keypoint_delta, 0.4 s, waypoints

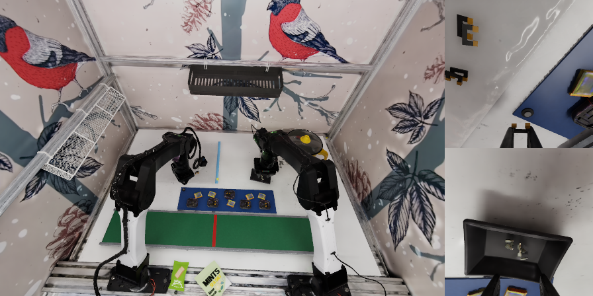R 199 757 493, 1 100 -1, 100 -1 -5, 34. L -162 760 459, -3 100 -7, 54 -5 -84, 14. Camera 809, 1 75 66, 100 -1 0

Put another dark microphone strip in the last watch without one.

R501499499504500501495501501 L523481451492503525517500506
